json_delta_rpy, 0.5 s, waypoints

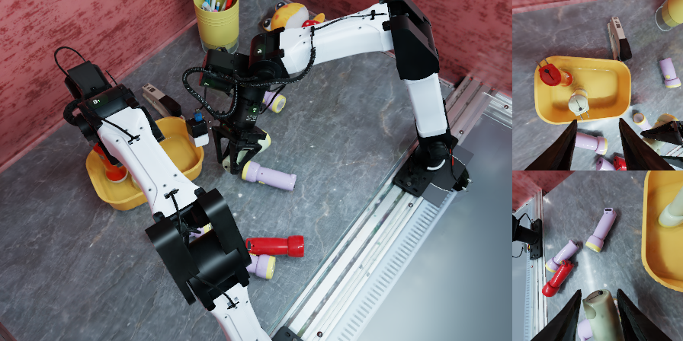R 306 42 116, -14 63 -77, 91 -22 -34, 44. L 445 141 172, 31 -32 -90, -34 -92 21, 52. Camera -27 365 862, 32 -40 -86, -77 -63 0

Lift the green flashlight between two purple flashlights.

{"right": {"position": {"x": 48.2, "y": -1.2, "z": 5.7}, "rotation": {"roll": 22.1, "pitch": -2.7, "yaw": 16.6}, "grip": 0.00}, "left": {"position": {"x": -76.4, "y": -22.9, "z": 13.1}, "rotation": {"roll": -14.7, "pitch": -23.6, "yaw": -38.2}, "grip": 0.19}}
